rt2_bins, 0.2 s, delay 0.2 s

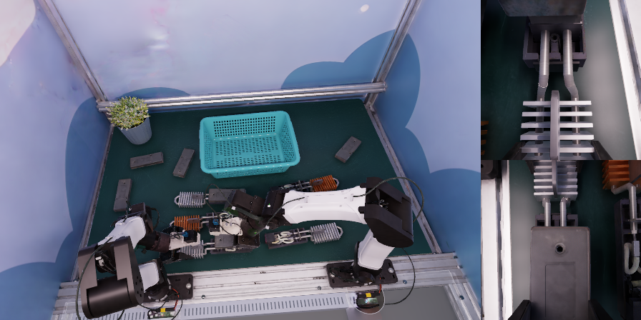R 111 66 85, 0 44 -90, 100 -4 -2, 45. L 110 218 22, 0 -67 -75, -100 2 -2, 52. Camera -193 48 936, 57 -1 -82, -7 -100 -3

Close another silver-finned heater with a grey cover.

0 127 126 127 127 128 128 169 128 128 128 128 128 128 155
